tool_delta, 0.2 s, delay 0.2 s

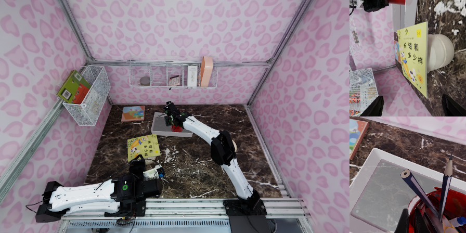R -25 767 614, -20 74 64, 95 0 30, 8. L -163 698 279, -7 48 87, 7 88 -48, 78. Camera 880, 0 77 64, 100 0 0

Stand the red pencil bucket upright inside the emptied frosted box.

R500500501500500500516 L500500500500500500501
